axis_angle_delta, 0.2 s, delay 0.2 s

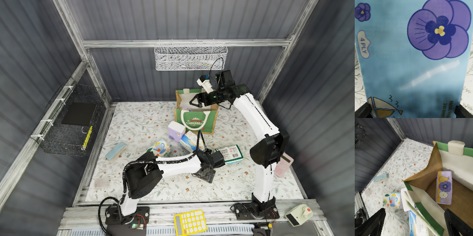R 465 -46 294, 37 70 -61, 60 -68 -42, 83. L 177 -56 47, 21 -9 -97, -46 -89 -2, 86. Camera -124 68 881, 63 -1 -77, -3 -100 -1

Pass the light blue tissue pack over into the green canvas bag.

right position: -10.4 0.4 0.9; rotation: 0.30 0.81 0.50 30.0; gripper: 8.4
left position: -3.6 1.5 3.6; rotation: 0.18 0.98 0.05 7.6; gripper: 4.5
